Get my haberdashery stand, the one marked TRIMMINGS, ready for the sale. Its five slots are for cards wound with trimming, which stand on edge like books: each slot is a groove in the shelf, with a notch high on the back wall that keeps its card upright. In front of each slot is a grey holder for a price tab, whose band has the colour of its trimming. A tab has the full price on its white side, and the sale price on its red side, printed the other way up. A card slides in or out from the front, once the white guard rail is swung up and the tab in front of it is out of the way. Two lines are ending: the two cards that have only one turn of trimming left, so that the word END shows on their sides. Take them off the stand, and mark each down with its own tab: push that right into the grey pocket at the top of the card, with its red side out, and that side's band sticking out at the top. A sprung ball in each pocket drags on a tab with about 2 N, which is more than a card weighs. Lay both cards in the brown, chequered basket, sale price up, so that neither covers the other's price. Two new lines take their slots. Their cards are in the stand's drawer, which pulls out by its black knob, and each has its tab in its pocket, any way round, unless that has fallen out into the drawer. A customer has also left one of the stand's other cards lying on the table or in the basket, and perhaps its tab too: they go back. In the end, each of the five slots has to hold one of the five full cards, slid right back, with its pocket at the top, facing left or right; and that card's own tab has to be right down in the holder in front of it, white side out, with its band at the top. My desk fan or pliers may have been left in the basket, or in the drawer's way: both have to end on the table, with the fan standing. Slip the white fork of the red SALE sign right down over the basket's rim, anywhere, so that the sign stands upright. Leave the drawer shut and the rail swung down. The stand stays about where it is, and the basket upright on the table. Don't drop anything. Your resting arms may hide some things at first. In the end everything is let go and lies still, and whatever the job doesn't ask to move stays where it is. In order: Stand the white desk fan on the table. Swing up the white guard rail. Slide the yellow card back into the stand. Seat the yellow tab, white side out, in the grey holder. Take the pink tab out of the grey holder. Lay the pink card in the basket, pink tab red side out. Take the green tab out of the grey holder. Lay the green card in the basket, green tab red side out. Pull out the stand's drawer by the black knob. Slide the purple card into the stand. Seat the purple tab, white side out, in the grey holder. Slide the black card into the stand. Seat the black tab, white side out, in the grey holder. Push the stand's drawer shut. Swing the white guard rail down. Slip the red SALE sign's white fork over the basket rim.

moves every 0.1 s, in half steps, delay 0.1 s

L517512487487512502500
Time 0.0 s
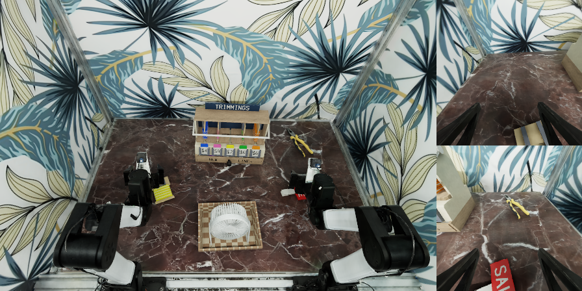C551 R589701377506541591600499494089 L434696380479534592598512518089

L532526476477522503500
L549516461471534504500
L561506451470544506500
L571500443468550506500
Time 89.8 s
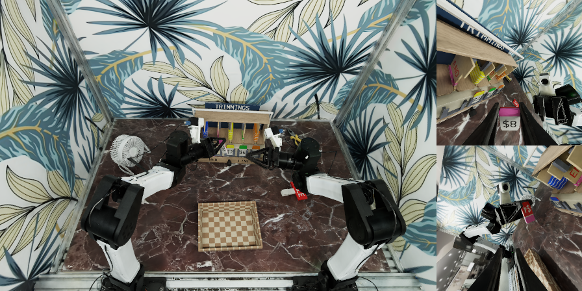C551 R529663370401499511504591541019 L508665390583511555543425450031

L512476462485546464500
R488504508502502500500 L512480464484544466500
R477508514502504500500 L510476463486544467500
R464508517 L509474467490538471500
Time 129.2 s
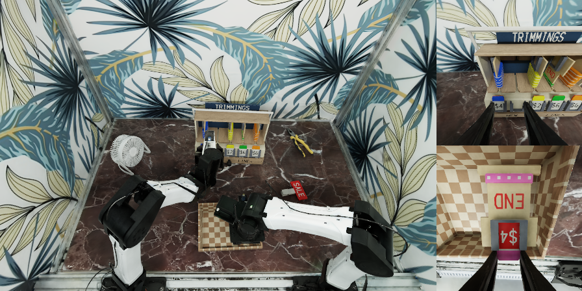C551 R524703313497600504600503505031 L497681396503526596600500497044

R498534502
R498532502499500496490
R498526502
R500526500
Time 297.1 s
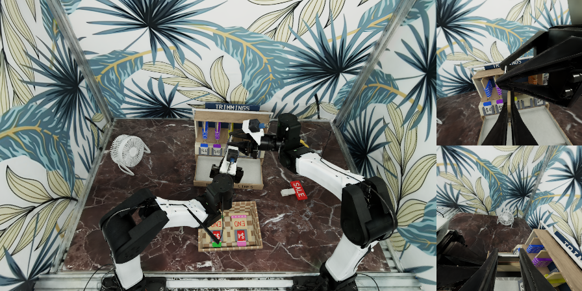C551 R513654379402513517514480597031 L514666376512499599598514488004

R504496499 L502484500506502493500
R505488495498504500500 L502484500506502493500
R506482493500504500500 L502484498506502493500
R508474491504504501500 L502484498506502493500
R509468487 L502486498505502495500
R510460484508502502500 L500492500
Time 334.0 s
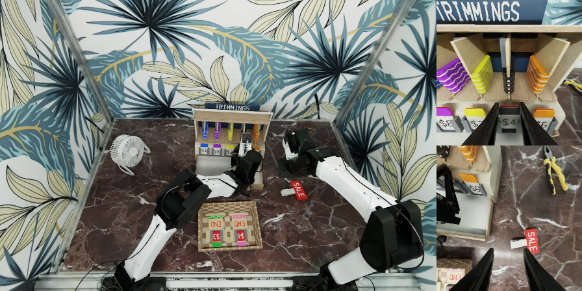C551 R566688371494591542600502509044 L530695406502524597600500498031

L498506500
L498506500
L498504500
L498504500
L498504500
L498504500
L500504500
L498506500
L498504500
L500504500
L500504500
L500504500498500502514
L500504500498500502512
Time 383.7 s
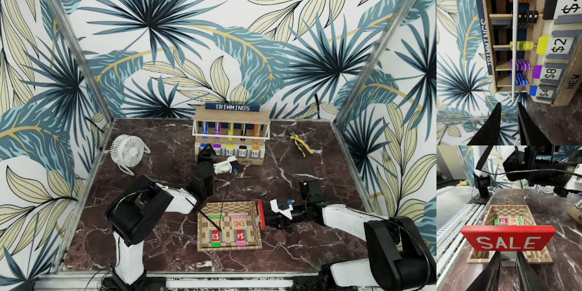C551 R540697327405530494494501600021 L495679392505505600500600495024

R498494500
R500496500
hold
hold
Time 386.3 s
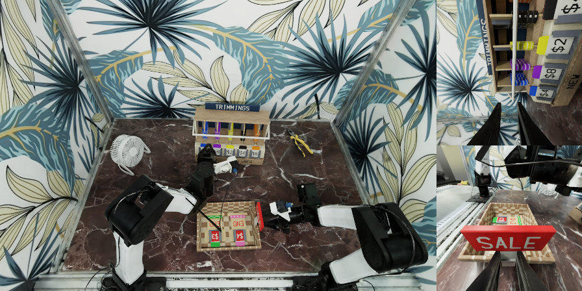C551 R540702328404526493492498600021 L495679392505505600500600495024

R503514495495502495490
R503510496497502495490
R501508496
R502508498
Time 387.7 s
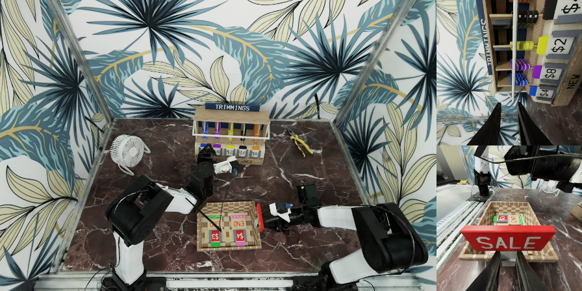C551 R540703328404528493493500600024 L495679392505505600500600495024

R500498500500500502514
R497490504
R497490504
R497490504
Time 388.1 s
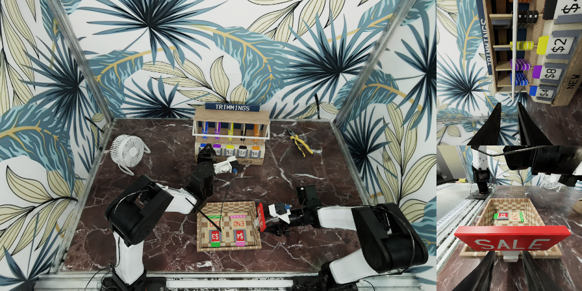C551 R541704327405530493494502600040 L495679392505505600500600495024

R497490504
R497492504
R508492489499496504500
R519492477495492503500
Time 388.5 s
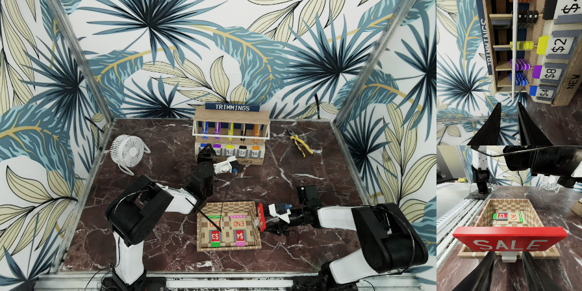C551 R540704327405529494494500600040 L495679392505505600500600495024

R535486489497496504500
R544478505499502504500
R532482503
R526486501497504505500
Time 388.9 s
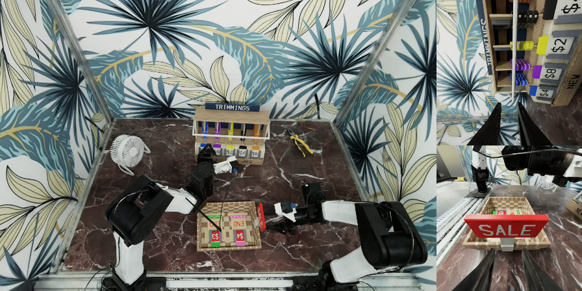C551 R546703329405530496496499600040 L495679392505505600500600495024

R519490506497506505500
R519490518499510506500
R518488524501510504500
R514488521501510504500
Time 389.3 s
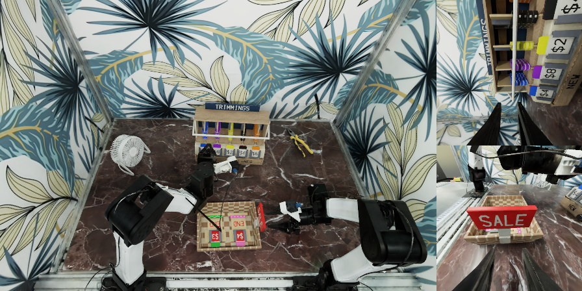C551 R550703330405530500500500600040 L495679392505505600500600495024

R510488518501508504500
R511488517501506504500
R511488515499506504500
R513488515499508506500
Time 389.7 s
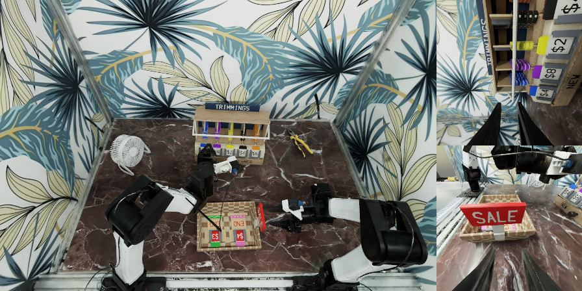C551 R552703332405531504504499600040 L495679392505505600500600495024

R513488515499508506500
R508488512499506506500
R503488507
R499488504
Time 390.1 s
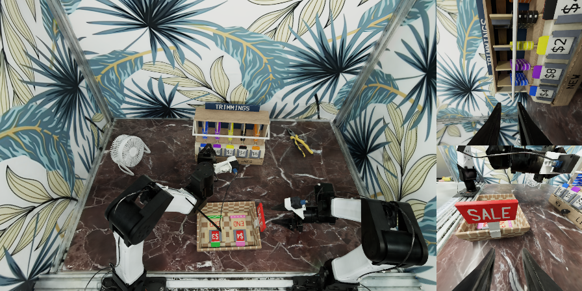C551 R554703334405531508508499600040 L495679392505505600500600495024

R500488502
R500488500
R500488500
R500490500
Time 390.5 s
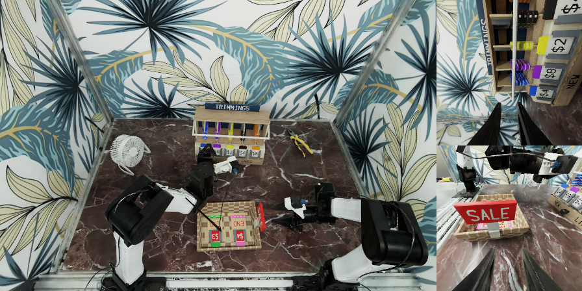C551 R554703334405530508509499600040 L495679392505505600500600495024

R498492500
R500494500
R500496502
hold
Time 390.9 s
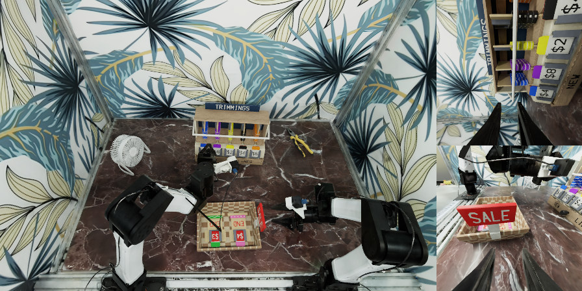C551 R553702334404528508509501600040 L495679392505505600500600495024

hold
hold
hold
hold
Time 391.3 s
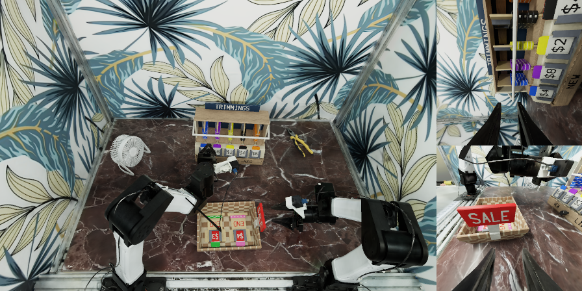C551 R553702334404528508509501600040 L495679392505505600500600495024

hold
hold
hold
hold
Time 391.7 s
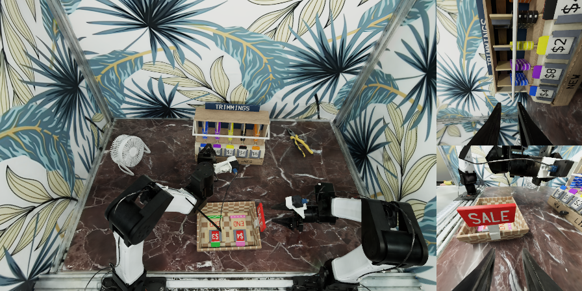C551 R553702334404528508509500600040 L495679392505505600500600495024

hold
hold
hold
hold
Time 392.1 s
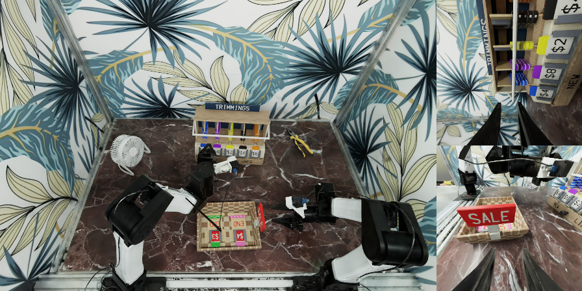C551 R553702334404528508509500600040 L495679392505505600500600495024

done
